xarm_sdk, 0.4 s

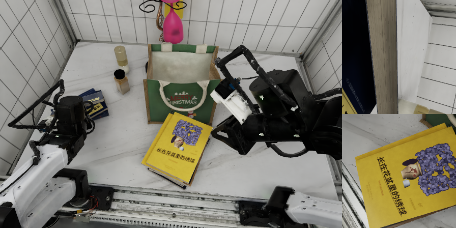R 124 -88 284, 28 61 -74, 78 -60 -19, 22. L 272 367 111, 79 40 -46, 40 22 89, 21. Camera -137 5 742, 54 5 -84, 9 -100 1
right.set_servo_cartesian([124.1, -87.6, 283.6, -165.4, -39.9, 42.9])
right.set_gripper_position(206)
left.set_servo_cartesian([272.0, 367.3, 110.8, 117.4, 0.8, 117.1])
left.set_gripper_position(190)

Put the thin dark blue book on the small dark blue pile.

right.set_servo_cartesian([121.3, -111.6, 230.0, -141.2, -27.4, 11.8])
right.set_gripper_position(431)
left.set_servo_cartesian([286.8, 372.0, 81.8, 130.0, 0.7, 115.0])
left.set_gripper_position(490)
